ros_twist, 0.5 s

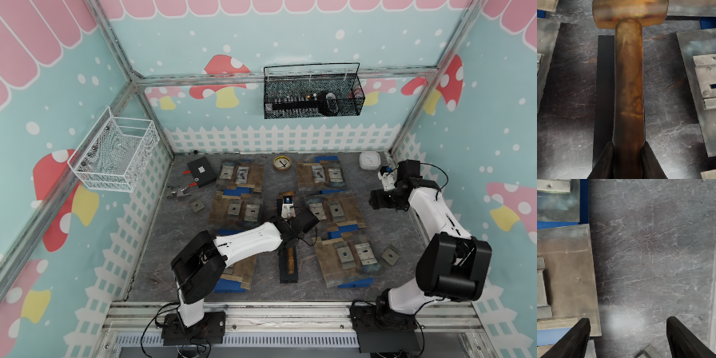R 363 -373 139, 40 1 -92, 2 -100 0, 67. L 300 -21 100, 60 -6 -80, -4 -100 5, 23. Camera -94 45 906, 61 0 -80, -3 -100 -2

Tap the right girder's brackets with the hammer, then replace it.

right_twist: {linear: {x: 0.000, y: 0.000, z: 0.000}, angular: {x: 0.00, y: 0.00, z: 0.00}}
right_gripper: {position: 0.067}
left_twist: {linear: {x: -0.002, y: 0.003, z: -0.033}, angular: {x: 0.06, y: 0.03, z: 0.00}}
left_gripper: {position: 0.000}
